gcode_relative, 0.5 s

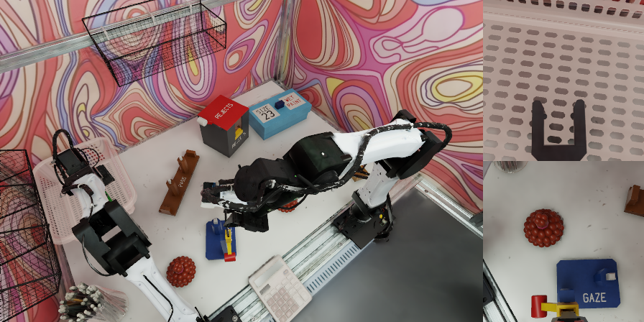R 148 118 284, 36 53 -77, 83 -55 0, 27. L 618 382 60, 61 8 -79, 13 -99 0, 63. Camera -49 218 805, 48 -33 -81, -59 -81 -1

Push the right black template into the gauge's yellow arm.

T1 G91 G1 X-0.5 Y1.5 Z-9.9 A-1.3 B0.8 C0.0 S0.0
T2 G91 G1 X0.0 Y0.0 Z0.0 A0.0 B0.0 C0.0 S64.1
